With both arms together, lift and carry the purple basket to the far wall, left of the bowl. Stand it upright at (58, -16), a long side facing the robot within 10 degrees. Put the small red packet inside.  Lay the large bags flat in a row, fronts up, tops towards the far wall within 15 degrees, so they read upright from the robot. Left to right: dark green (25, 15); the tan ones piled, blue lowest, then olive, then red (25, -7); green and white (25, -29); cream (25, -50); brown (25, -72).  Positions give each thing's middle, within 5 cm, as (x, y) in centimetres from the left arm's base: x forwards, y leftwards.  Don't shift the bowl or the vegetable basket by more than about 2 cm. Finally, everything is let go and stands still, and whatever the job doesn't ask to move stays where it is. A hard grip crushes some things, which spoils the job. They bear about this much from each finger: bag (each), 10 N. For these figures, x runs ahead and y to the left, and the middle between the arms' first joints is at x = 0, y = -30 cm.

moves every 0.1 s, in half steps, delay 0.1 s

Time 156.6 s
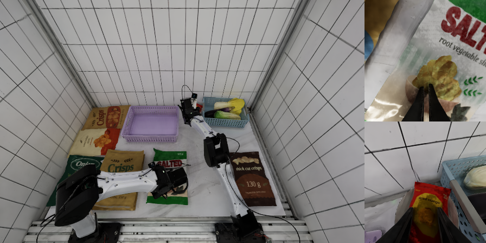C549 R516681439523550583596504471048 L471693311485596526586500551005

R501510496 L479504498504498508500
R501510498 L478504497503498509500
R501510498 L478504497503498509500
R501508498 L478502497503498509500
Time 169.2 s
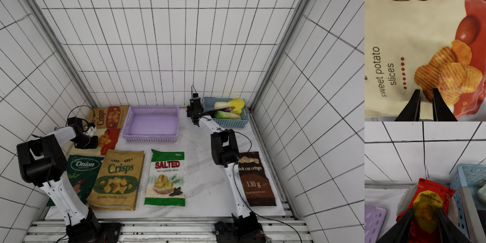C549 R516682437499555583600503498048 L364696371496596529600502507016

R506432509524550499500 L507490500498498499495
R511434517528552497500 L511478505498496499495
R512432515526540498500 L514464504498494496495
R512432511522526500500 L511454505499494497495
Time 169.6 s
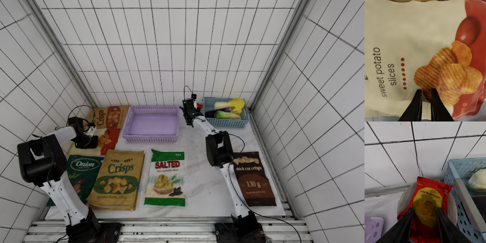C549 R515682437516552584598502480048 L365696372495596528600503508010

R512434508519514501500 L508446506
R512434508517510499500 L506442506
R511434509516508498500 L503438509
R511434509516508498500 L502436511506498499500
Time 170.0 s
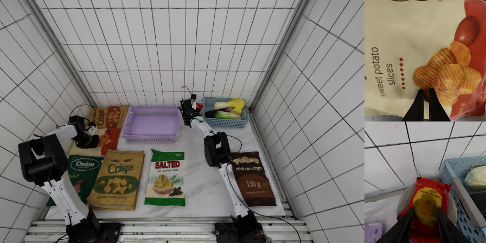C549 R515682437521551584597502474048 L366695371495597525600502510006

R508434510517506499500 L503432514508498498508
R505436511516504501500 L502430516510498499500
R501438510515502503500 L502430516510498499500
R498440511514500504500 L502432516510498499500
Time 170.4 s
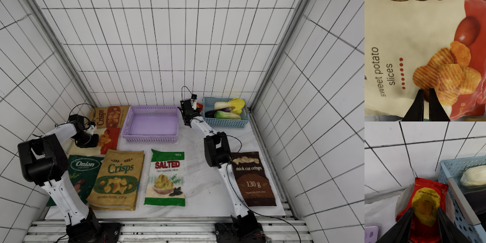C549 R517681437525550583596500471048 L366694371496597523599501511006

R495442511514500504500 L501434517512500501500
R495444511514498504500 L502440516512500501500
R493446510514498504500 L500442514512500501500
R493450510511498505500 L500440514512500501500
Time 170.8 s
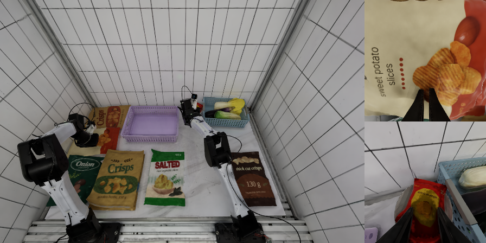C549 R517680437526549584596500471048 L366693371496597523599501511006

R494460508509498504500 L499440516512500501500
R494476506505498503500 L499444516512500501500
R496494502 L499454512511500502500
R497506501 L501470506506500502500
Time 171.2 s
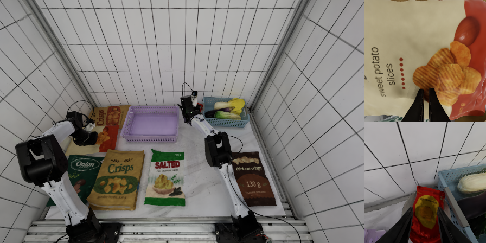C549 R517673438525544586596504471048 L366687372495596526599502511006

R498508499 L503490502
R498508499 L503504499
R498508499 L503508499
R498508499 L502506501
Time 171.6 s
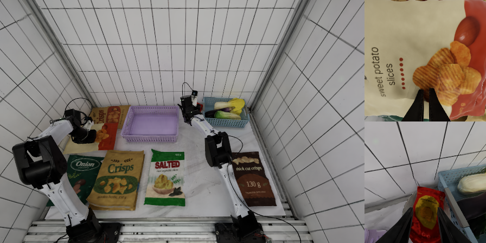C549 R517673438524545586596504471048 L366684372495596528599502511006

R498508499 L502506501
R498508499 L500506500
R500508500 L500506500
R501508498 L500506500
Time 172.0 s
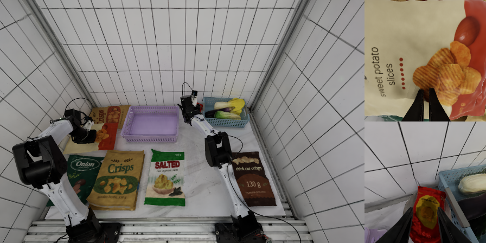C549 R516673438524545586596504472048 L366684373495596528599502511006

R501506498 L500506500
R501508498 L500506500
R501508498 L500506500
R508510506502502497500 L500506500
R516514513505504496500 L500506500
R513516513505504496500 L500506500
R508518510 L500506500
R506534509498504499500 L500506500
R507550507496504499500 L500506500
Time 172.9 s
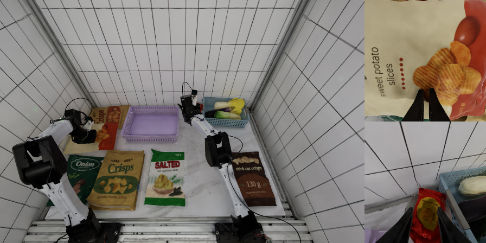C549 R516672439523543587596504472048 L366685372495596527599502511006

R507554504493504500500
R507570500488504499500
R507576497487502498500
R506574499488502499500
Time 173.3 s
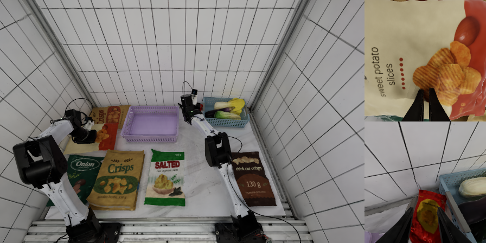C549 R516673440524543587596504472048 L366685373495596527599502511006

R504572498487502501500
R504574498487502501500
R502572497489502502500
R502570497489502502500
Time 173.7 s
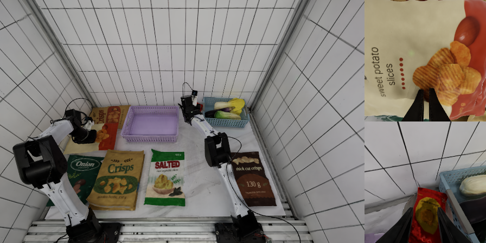C549 R517675440524545586596504472048 L366685373495596528599502511006

R502566497489502502500
R504566498490502501500
R504562498492502502500
R503556499493504500500
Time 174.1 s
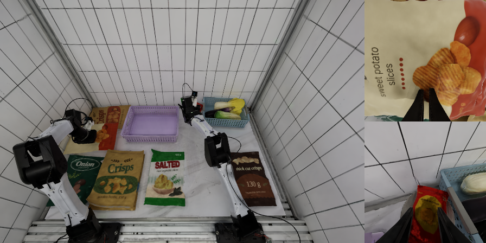C549 R517677440523546586596503472048 L366685373495596528599502511006

R503554499493504500500
R504554498493504500500
R505554496493504500500
R505548496493502500500
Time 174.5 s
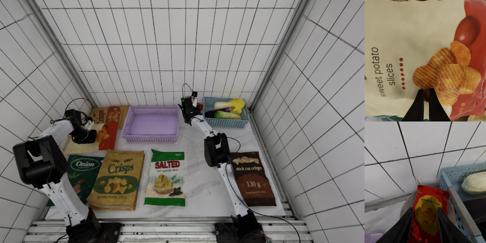C549 R517678440523547585596504472048 L366685373495596528599502511006

R503536495
R502524497
R502522497
R502520497
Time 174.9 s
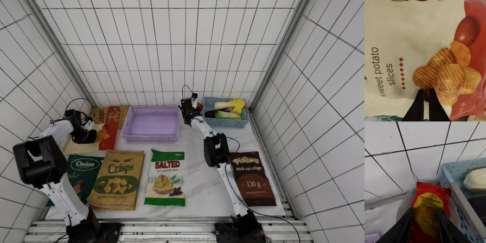C549 R517681440524548585596504471048 L366685373495596527599502511006

R502520497
R502518497
R502518497
R502518497
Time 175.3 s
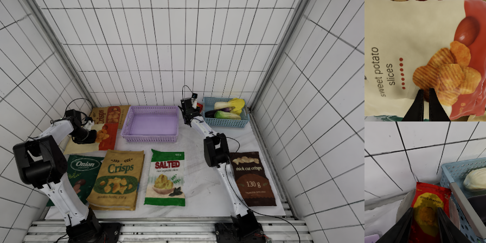C549 R517681440524547585596504471048 L366685373495596527599502511006

R502516497
R502516497
R502516497
R502516497
R501514496
R501514496
R502514497
R501514496
R501514496
R501512496
R501514496
R501514496
R501512496
R501512496
R501510496
R501510496
R502510497
R502510497
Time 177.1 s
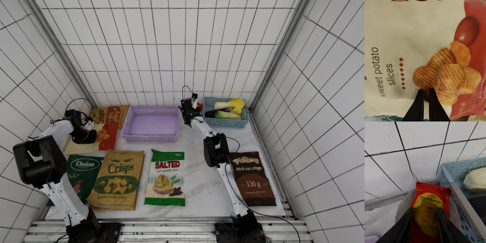C549 R517681440524547585595504470048 L366685373495596527599502511006

R502510497
R502510497
R502510497
R502510497
R502510497
R502510497
R497510491496494499500
R493510486497488498500
R493510486496488499500
R489508483494484498500
R483510482491482499500
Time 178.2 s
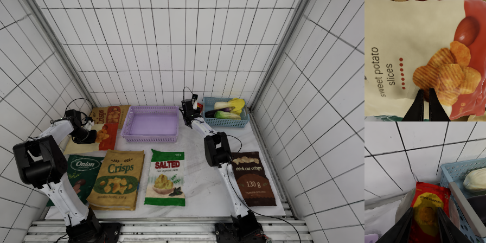C549 R517681439522544587596505473048 L366685373495596527599502511006

R484510480489482498500
R480510480489480498500
R476510475489478498500
R478510476488480497500
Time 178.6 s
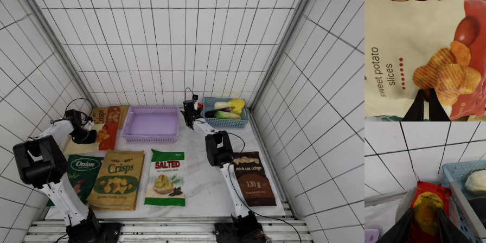C549 R517681438517544588598506479048 L366685373495596527599502511006

R480510480488484497500
R482510483489488498500
R484510485489492498500
R485510483488492497500
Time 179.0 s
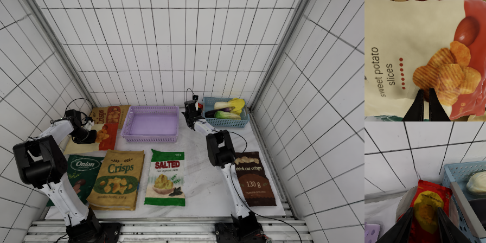C549 R517681438514543589598506482048 L366685373495596527599502511006

R485510483488492497500
R485510483488492497500
R485510483488494497500
R485510483488494497500
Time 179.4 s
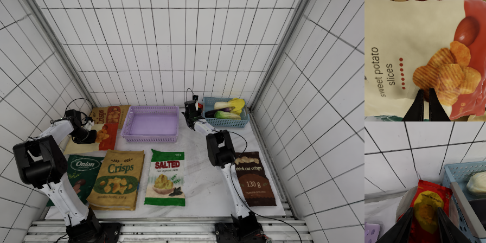C549 R517681438514543589598505482048 L366685373495596527599502511006

R485510483487494498500
R485510483489494498500
R485510483488494497500
R485510483487494498500
R487510484487494498500
R483510479488494497500
R478510476487494494500
R476512472487494491500
R473512468487494491500
R472512470487494491500
R473512472488494492500
R473510475487494494500
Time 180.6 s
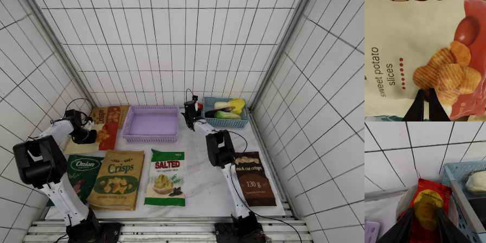C549 R517682437515544589598504482048 L366685373495596527599502511006

R475510476487492494500
R475510476487492494500
R475510476487492494500
R475510476487492494500
R475510476487492494500
R475510476487492494500
R475510476487492494500
R475510476487492494500
R475510476487492494500
R475510476486494496500
R477470480494494494500
R481428482503494492500
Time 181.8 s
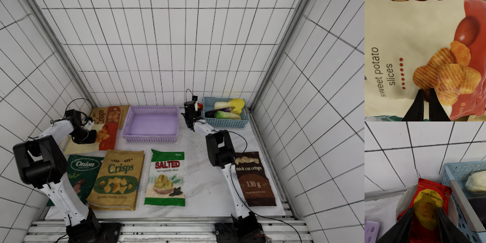C549 R517682437515543589598503482048 L366685373495596527599502511006

R481422482503494492500
R480414487504494493500
R481416492507494497500
R482416495508494498500
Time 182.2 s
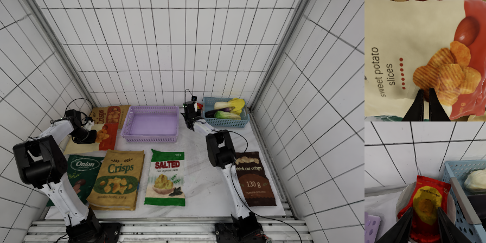C549 R516682435515547587599500483048 L366685373495596527599502511006

R486416514513490499495
R487416530516488498495
R491416539517486499495
R486416539519488501495
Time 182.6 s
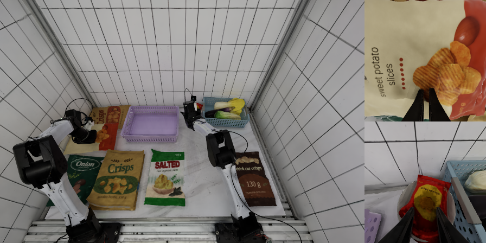C549 R516682435514549586599498486043 L366685373495596527599502511006

R488416540521488502495
R489418538523490501495
R489418538523490501495
R492418538525492502495
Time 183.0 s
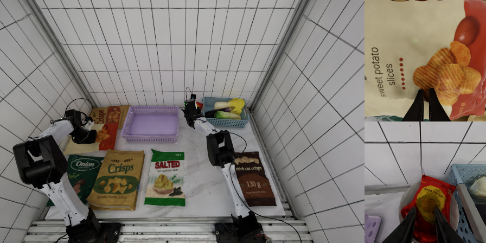C549 R515682438509549587600498491035 L366685373495596527599502511006

R493418539525492502495
R496418538522492503495
R497418537522494503495
R497418529522496503495
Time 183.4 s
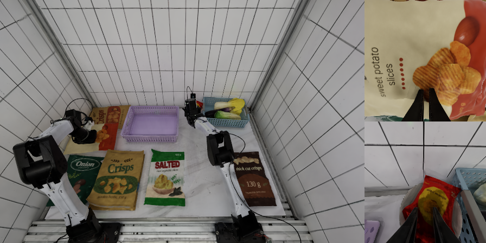C549 R515682441506548588600498494029 L366685373495596527599502511006

R495418523522496503495
R492418519521498502495
R494418520521498502495
R495416518521500502495
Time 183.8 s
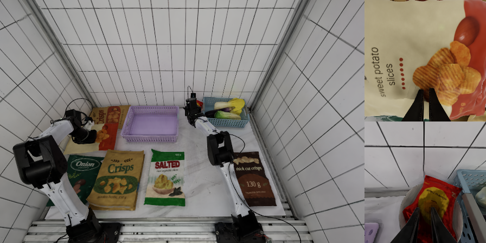C549 R515682442505548588600499495023 L366685373495596527599502511006

R495416518522500503495
R496420517522500503495
R496422517522500503495
R494424516521500504495
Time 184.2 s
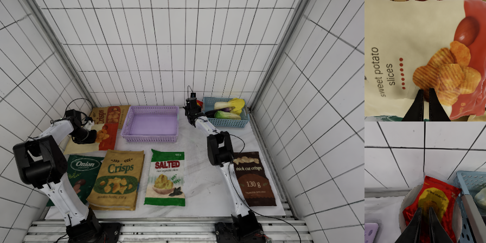C549 R515682443505548588600497496016 L366685373495596527599502511006

R496428514519500503495
R495438511517502504495
R498450506512502503500
R501462503508502503500
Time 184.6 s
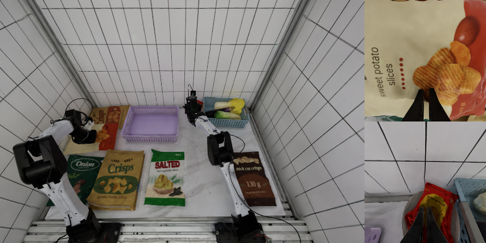C549 R515677445505542591600499496006 L366685373495596527599502511006

R502470501
R500474500
R500478500
R501484498
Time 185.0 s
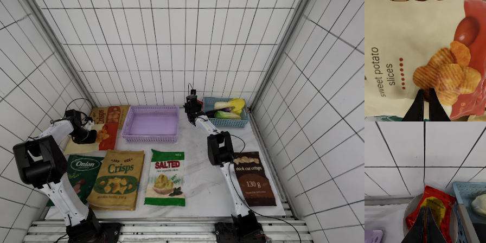C549 R515674445505540592600499495006 L366685373495596527599502511006

R501494498
R501504498
R501512498
R501516498
